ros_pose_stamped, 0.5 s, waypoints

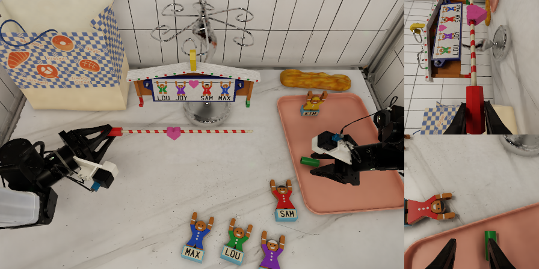R 345 -284 73, 24 68 -70, 97 -24 10, 40. L 390 215 143, 70 -72 -6, -10 -2 -100, 20. Camera 4 5 714, 56 -1 -83, -1 -100 1
right_pose: {position: {x: 0.3446, y: -0.2839, z: 0.0730}, orientation: {x: -0.713, y: -0.582, z: -0.334, w: 0.202}}
right_gripper: {position: 0.0396}
left_pose: {position: {x: 0.3895, y: 0.2154, z: 0.1431}, orientation: {x: -0.300, y: 0.662, z: -0.647, w: 0.233}}
left_gripper: {position: 0.0203}

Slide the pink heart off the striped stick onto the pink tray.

right_pose: {position: {x: 0.3292, y: -0.2233, z: 0.1047}, orientation: {x: -0.667, y: -0.615, z: -0.418, w: 0.047}}
right_gripper: {position: 0.0406}
left_pose: {position: {x: 0.3718, y: 0.2079, z: 0.1528}, orientation: {x: -0.287, y: 0.652, z: -0.656, w: 0.248}}
left_gripper: {position: 0.0000}
